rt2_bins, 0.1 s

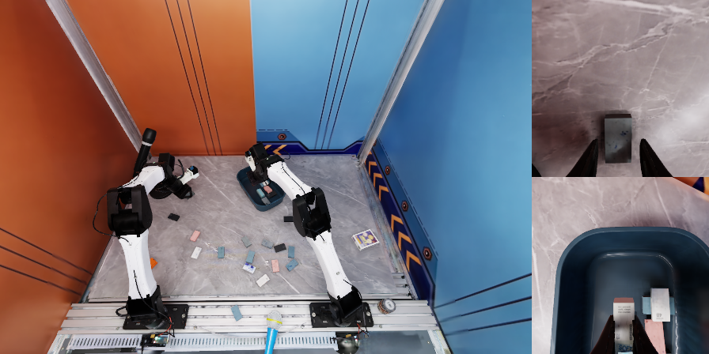R 531 -14 84, 44 28 -85, 52 -85 -1, 15. L 494 307 25, 24 -22 -95, -65 -76 1, 38. Camera -126 -61 874, 64 0 -76, -1 -100 -1

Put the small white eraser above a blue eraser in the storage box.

0 129 128 120 128 128 128 255 128 128 126 128 128 128 152
